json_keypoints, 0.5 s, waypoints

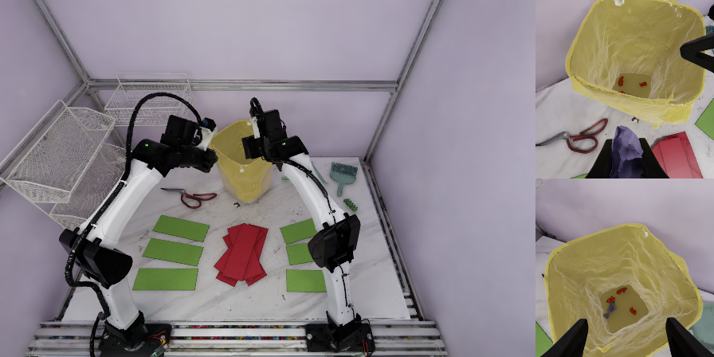R 521 -47 316, 73 34 -59, 41 -91 -2, 70. L 454 92 311, 62 -32 -71, -47 -88 -1, 18. Camera -109 -81 905, 63 -1 -78, 0 -100 1
{"right": {"points": [433.2, -88.4, 385.9, 503.1, -6.3, 316.6, 539.6, -88.6, 314.5]}, "left": {"points": [379.5, 130.3, 396.6, 445.5, 75.2, 310.8, 463.3, 108.9, 311.3]}}

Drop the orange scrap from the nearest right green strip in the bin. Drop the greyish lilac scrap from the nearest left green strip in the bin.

{"right": {"points": [363.3, -125.5, 425.5, 428.0, -47.0, 344.7, 457.1, -142.4, 337.2]}, "left": {"points": [448.6, 83.0, 380.5, 535.2, 27.2, 318.1, 544.4, 45.0, 318.2]}}
